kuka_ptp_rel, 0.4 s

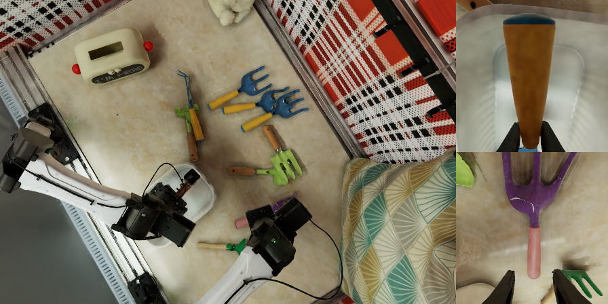R joints 9 120 103 -72 0 23, 406 -241 85, 2 -1 -100, -24 -97 0, 38. L joints -61 123 104 -67 -9 -75, 233 -61 71, 16 2 -99, 24 -97 2, 18. Camera 401 -72 892, 3 5 -100, 85 -52 0

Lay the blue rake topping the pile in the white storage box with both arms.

R: GRIP(38.3)
L: PTP_REL {A1 0.00, A2 0.34, A3 -1.64, A4 1.93, A5 -0.01, A6 -0.01}
L: GRIP(0.0)
